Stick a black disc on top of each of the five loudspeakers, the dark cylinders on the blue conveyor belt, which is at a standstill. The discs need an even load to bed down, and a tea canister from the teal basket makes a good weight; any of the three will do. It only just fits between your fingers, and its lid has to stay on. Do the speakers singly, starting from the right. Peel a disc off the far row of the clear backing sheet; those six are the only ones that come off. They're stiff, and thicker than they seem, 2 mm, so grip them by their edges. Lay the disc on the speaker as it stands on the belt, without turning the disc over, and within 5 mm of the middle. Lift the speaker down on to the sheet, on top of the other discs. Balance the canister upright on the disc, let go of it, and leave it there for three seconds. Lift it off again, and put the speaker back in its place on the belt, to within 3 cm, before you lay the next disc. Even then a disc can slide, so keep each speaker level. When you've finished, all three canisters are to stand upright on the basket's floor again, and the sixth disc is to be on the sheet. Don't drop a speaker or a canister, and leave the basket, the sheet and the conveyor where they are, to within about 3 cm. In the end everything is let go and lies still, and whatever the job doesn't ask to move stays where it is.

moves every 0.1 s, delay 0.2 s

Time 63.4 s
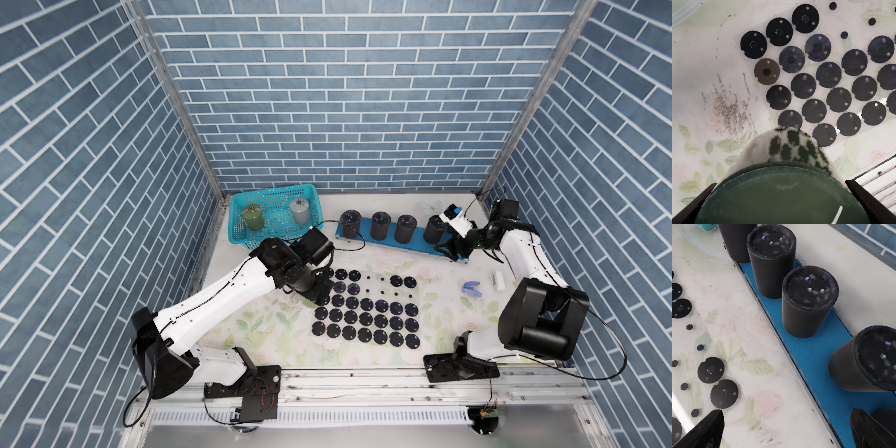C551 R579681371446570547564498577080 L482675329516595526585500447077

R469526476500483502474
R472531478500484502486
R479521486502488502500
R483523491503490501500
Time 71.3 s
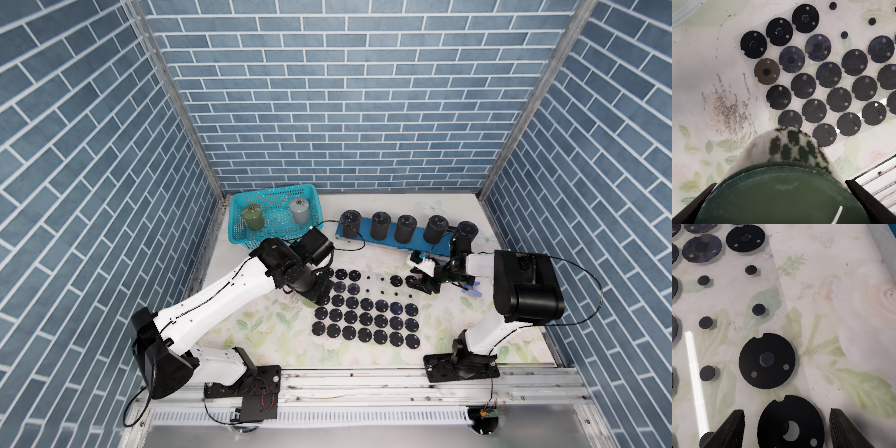C551 R562717358431568524535502594054 L482675329516595526585500447077

R502503500
R503505500
R505508500
R504511499
R503513498
R501511497
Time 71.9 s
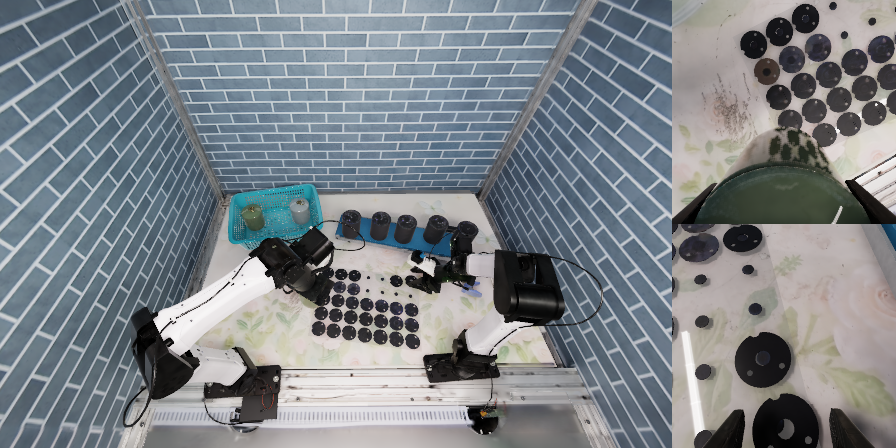C551 R563717359431568526535500594054 L482675329516595526585500447077

R501508497
R500506497
R500506497
R500506496
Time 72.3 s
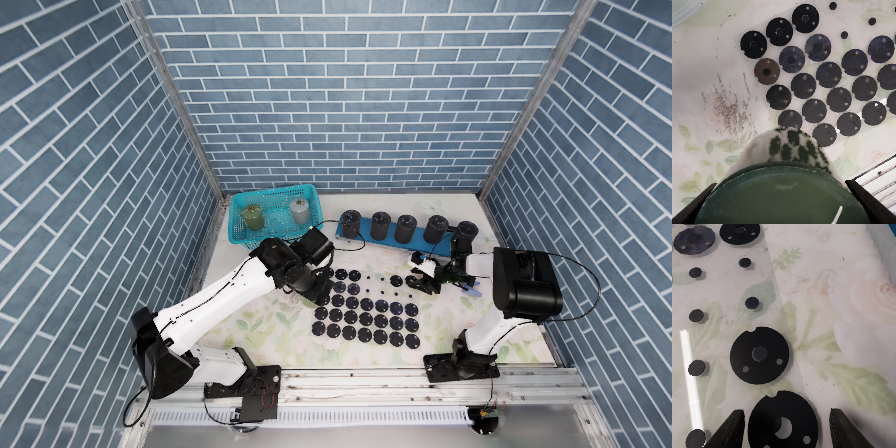C551 R563719359431568525535500594054 L482675329516595526585500447077

R500506496
R500505496
R500503498
hold
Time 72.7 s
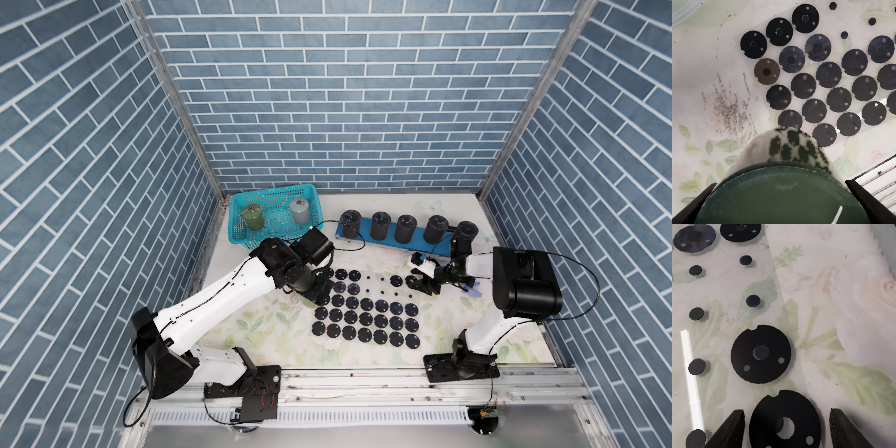C551 R563720358431568525535501594054 L482675329516595526585500447077

hold
hold
R501501500499500500483
R501501500499500500483
R500500500500500500491
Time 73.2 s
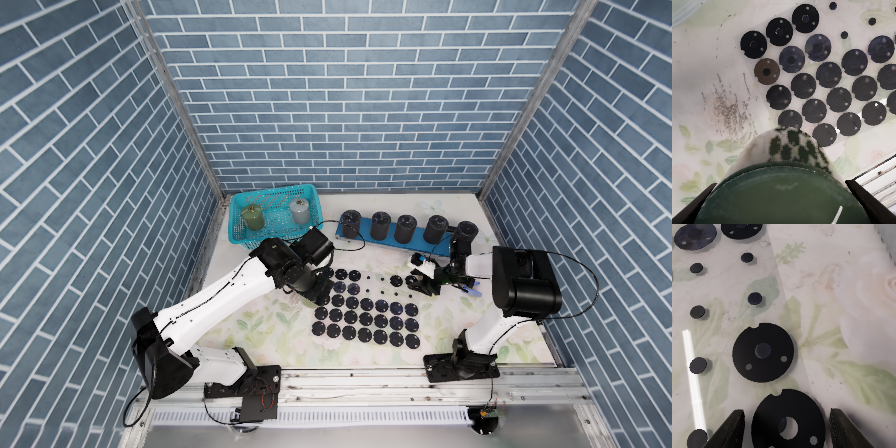C551 R563720358431568524535502594045 L482675329516595526585500447077

R501500501500500499493
R501500501500500499493
R501500501500500499493
R500496503502500499490
R499493505504500498490
R499489506509500497490
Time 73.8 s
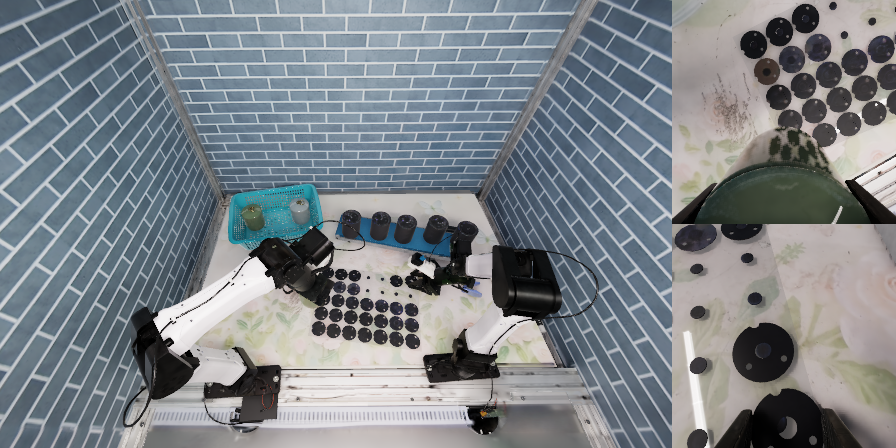C551 R563720358431568524535502594043 L482675329516595526585500447077

R499486508514500495490
R498486507518500494490
R498487507520501493490
R499488508520501493490
